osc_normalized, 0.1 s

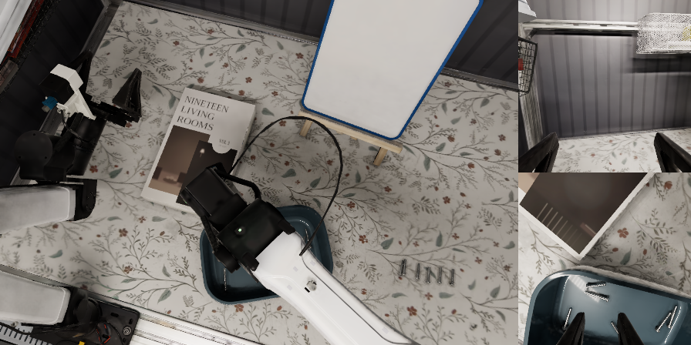R 232 60 101, 18 16 -97, 64 -77 -1, 30. L 421 338 229, 96 -13 26, -13 -99 -2, 90. Camera 136 -5 750, 31 8 -95, 27 -96 0

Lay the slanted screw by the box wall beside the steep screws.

[-0.002, -0.006, -0.001, 0.000, 0.000, 0.000, 0.33, 0.000, 0.000, 0.000, 0.000, 0.000, 0.000, -1.00]
